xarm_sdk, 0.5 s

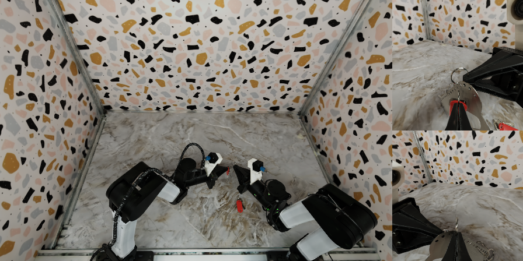R 308 -109 133, 81 58 -5, 57 -80 -18, 2. L 310 -65 119, 34 -93 -12, -93 -35 11, 2. Camera -115 75 875, 64 -2 -77, -1 -100 2
right.set_servo_cartesian([307.6, -108.5, 133.4, -105.5, -79.3, -39.1])
right.set_gripper_position(15)
left.set_servo_cartesian([310.2, -64.6, 118.8, 138.1, -80.4, -27.8])
left.set_gripper_position(16)

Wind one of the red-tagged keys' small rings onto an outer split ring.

right.set_gripper_position(5)
left.set_servo_cartesian([311.9, -67.8, 127.1, 139.5, -79.9, -29.7])
left.set_gripper_position(0)
